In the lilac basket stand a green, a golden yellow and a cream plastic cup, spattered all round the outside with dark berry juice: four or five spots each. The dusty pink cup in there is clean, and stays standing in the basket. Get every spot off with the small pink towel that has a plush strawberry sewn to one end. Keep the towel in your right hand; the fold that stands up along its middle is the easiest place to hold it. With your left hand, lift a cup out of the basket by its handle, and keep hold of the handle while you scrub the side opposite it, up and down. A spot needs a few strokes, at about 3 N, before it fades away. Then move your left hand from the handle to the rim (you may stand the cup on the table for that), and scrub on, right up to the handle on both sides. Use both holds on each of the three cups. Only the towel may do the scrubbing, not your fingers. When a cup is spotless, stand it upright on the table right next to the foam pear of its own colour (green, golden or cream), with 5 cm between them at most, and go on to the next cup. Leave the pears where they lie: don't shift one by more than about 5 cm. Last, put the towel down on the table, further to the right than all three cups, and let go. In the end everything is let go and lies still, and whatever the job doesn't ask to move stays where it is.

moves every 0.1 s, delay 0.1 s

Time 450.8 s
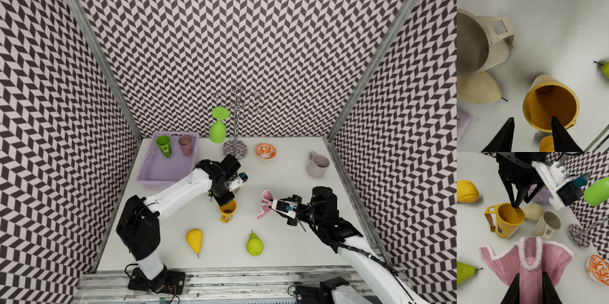C551 R540670333421543545524454585018 L500687348517598511545503411042

L500501503489531503500
L498501495491521502500
L497500492493513500500
L498501491494507499500
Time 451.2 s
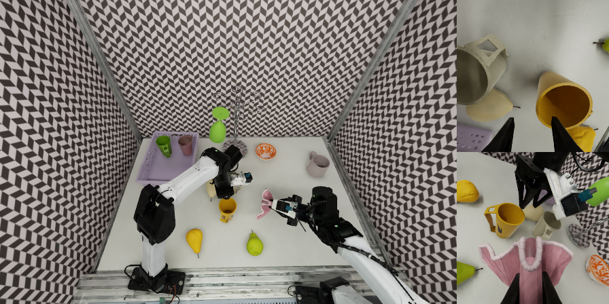C551 R540670333421543545524454585018 L501687352513599501519498402042

L500500493495504498500
L501500495496502497500
L502500496496501497500
L502500497497500498500
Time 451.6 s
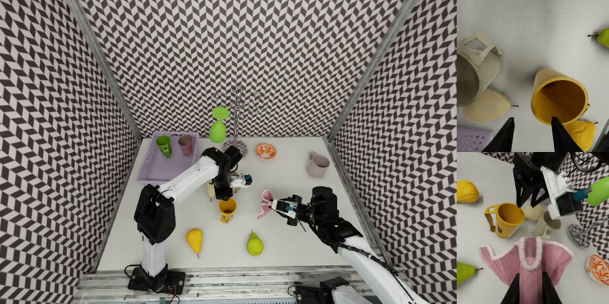C551 R540670333421543545524454585018 L500687351513599498514496401042

L501500498
hold
hold
hold
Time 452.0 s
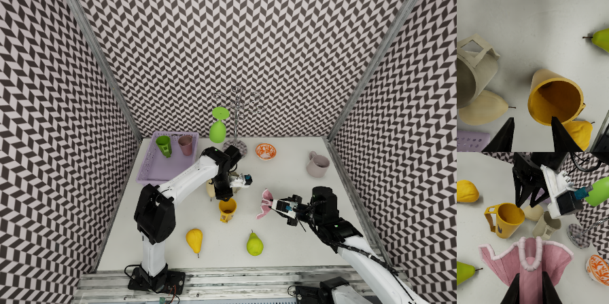C551 R540670333421543545524454585018 L500687350515599496514494401042

hold
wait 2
L502514501500500500494
L504529502500499500494
L505537502
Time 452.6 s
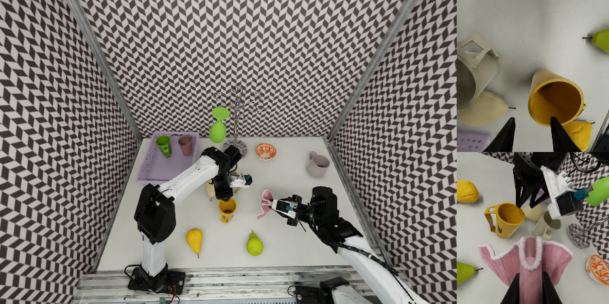C551 R540670333421543545524454585018 L501688350515599496514494401039

L505538502
L506524503
L505512503
L503505502
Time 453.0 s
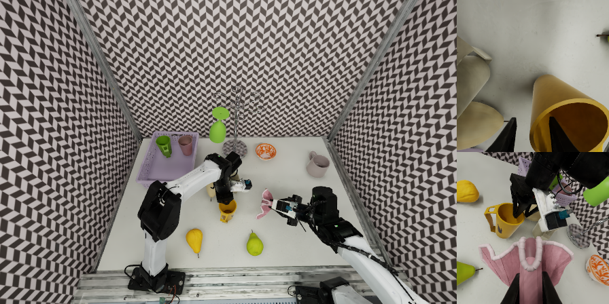C551 R540670333421543545524454585018 L501697351514599494514492401037

L501504499
L500505498
L499505497
L499503498
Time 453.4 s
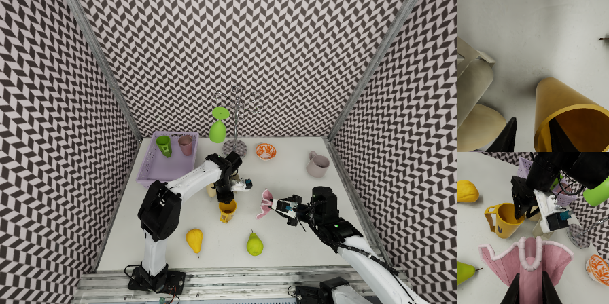C551 R540670333421543545524454585018 L502698351515599496514493401037

hold
hold
hold
hold
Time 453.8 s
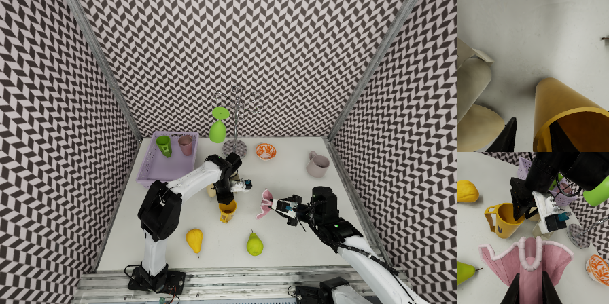C551 R540670333421543545524454585018 L502699351515599495515493401037

hold
L500499499500501500463
L500499499500501500463
L500499499500501500486
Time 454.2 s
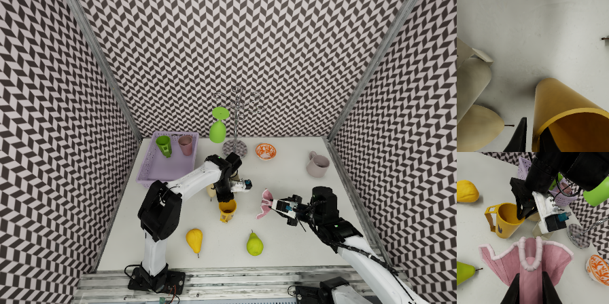C551 R540670333421543545524454585018 L502699351515599495515493401010

hold
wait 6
L500479500501499498496
L500459500502498497496
L503433497509490487496
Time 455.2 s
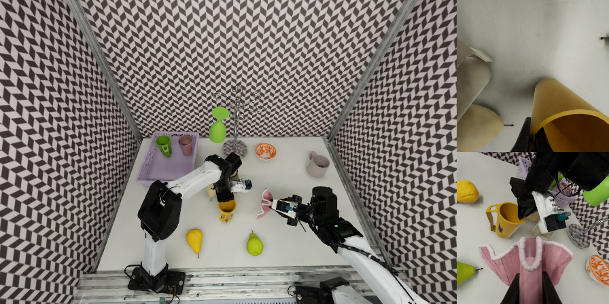C551 R540670333421543545524454585018 L501698351514599495515492401005

L506412494516482476496
L506408489519476470496
L510416488519474467496
R486500504 L514440494515477471496
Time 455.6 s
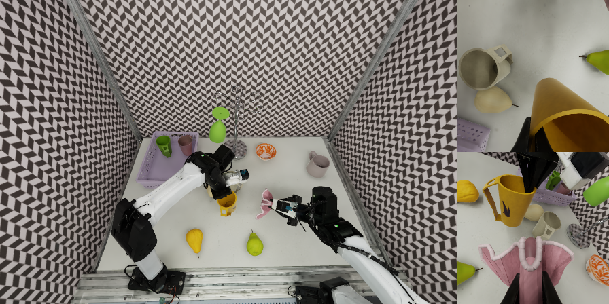C551 R540670333421543545524454585018 L500673348532593515529506404005

R472500509 L516459500511480476496
R475499509 L514476508506485484496
R489496510501503501490 L511485512504489489496
R502494510502505501490 L508489512504493492496
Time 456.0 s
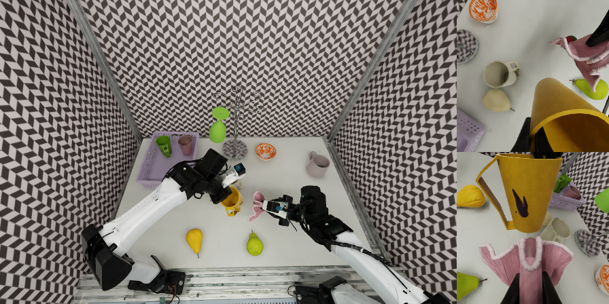C551 R532672333420544541520456587018 L502662344546584530545507411005

R503494508503503501490 L506491510504495494496
R503495506502503501490 L505490509504497495496
R503495505502502501490 L505489509504497495496
R502496504 L505489507504498496496
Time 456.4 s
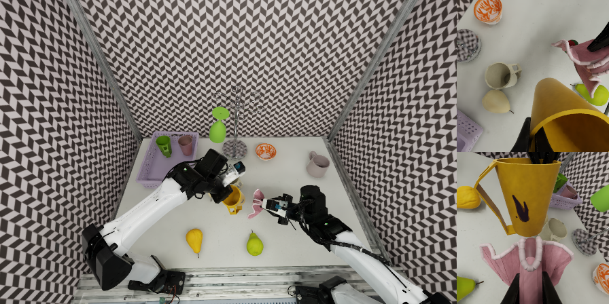C551 R532671334421543543522455586018 L503662345547582532548507413005

R502497503 L503491506503498497496
R501498502 L502493503502499498496
L501495502
L501496501
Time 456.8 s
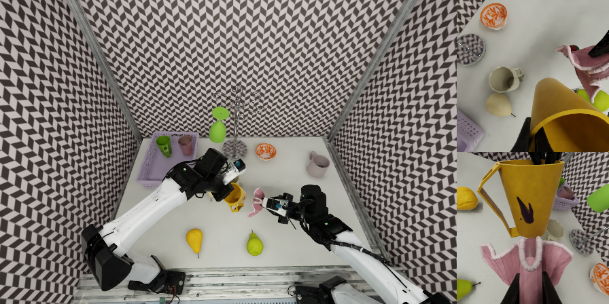C551 R532670335421542544523454586018 L504660346548580535550507414005

L501497501
L500497500
L500498500
hold
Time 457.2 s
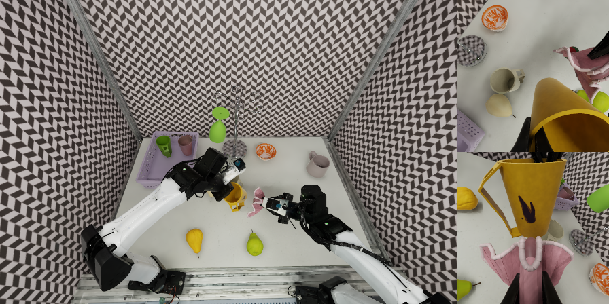C551 R532670335421542544523454586018 L504660347549580535550508414005

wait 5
R488488495501505500490 L498501499498495498496
R476475491503509501490 L497502498495489496496
R472476495503508501490 L497502498496490496496
R478482505502507502490 L498505498496493498496
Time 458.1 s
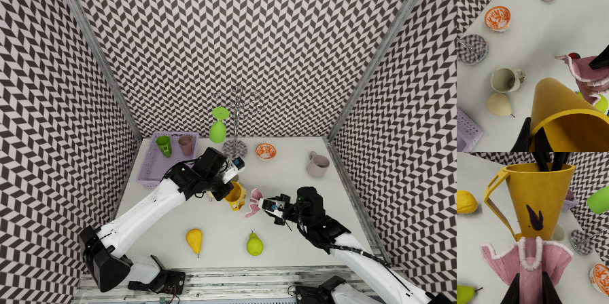C551 R527667333422542546525453585018 L503658347549579537554505416005

R488495513501506501490 L509505494496500496496
R488502513501503501490 L519504489495505493496
R490504508 L521503488495506492496
R493504507503499502490 L522502487495507492496
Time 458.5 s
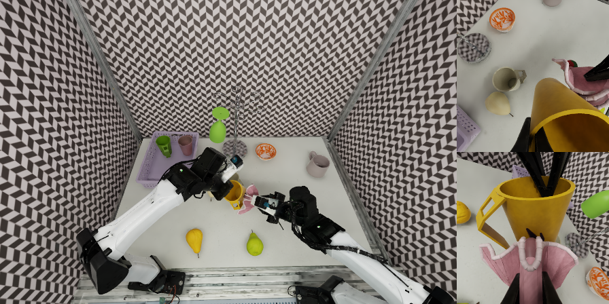C551 R523665335424541551529452583018 L503657347549578539558504419005

R495508507503499502490 L524502485495508491496
R498513508503499502490 L525501484494509490496
R500518508502498502490 L526501482493510490496
R501522508 L527500480493511489496
